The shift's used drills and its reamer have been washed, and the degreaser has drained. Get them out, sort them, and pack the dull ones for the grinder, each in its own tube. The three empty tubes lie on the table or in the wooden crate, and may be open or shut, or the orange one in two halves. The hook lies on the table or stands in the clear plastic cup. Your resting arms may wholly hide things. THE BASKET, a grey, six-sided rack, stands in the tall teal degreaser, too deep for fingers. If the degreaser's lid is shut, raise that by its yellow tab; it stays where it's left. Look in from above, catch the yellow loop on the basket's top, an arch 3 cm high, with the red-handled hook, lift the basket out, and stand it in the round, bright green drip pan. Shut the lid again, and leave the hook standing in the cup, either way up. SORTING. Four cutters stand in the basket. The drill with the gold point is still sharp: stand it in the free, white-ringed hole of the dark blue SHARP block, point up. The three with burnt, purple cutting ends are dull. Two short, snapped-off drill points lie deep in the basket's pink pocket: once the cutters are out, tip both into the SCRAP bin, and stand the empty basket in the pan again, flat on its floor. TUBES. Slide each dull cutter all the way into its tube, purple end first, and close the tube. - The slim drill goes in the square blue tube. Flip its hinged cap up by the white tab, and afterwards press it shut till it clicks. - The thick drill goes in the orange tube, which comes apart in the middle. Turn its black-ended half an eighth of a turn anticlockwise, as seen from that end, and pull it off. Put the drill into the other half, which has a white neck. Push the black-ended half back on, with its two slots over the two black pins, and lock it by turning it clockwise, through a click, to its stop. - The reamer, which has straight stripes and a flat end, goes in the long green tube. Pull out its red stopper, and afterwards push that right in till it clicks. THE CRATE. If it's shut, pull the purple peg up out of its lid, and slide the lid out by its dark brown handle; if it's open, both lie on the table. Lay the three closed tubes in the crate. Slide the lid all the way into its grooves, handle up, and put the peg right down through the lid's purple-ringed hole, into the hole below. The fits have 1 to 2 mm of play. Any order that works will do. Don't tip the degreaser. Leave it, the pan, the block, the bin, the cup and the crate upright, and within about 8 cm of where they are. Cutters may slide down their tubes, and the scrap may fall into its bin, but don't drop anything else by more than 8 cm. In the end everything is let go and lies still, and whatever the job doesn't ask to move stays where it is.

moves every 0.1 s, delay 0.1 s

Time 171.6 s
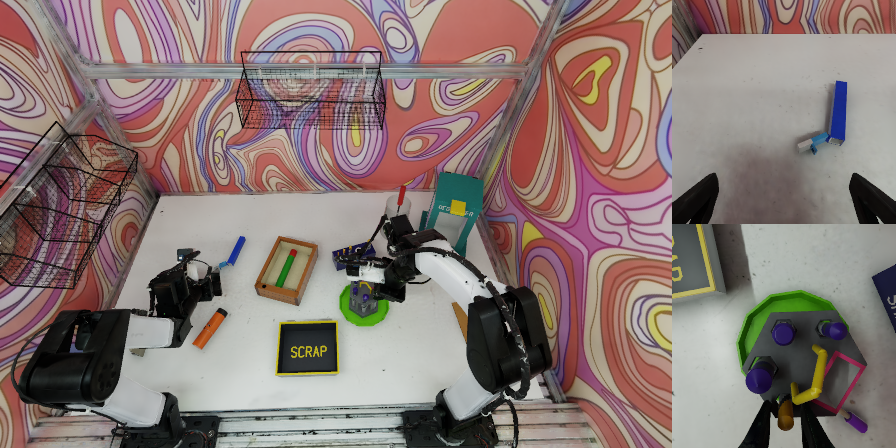C551 R528696352467594505517501599022 L408703375492546589600504507090

R500501500500501500478
R500500500500501500492
R500500499500501500492
R500500499500500500492
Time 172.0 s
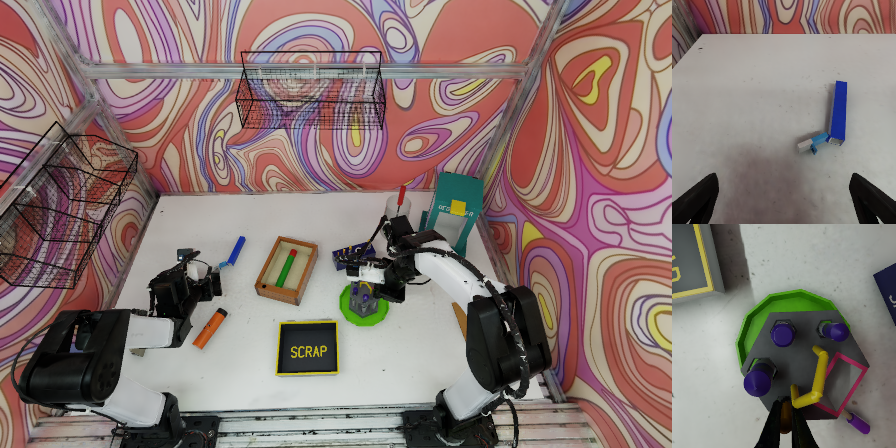C551 R528697352466594505518501598009 L408703375492546589600504507090

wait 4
R500491499
R500482499
R500470499
R500459501
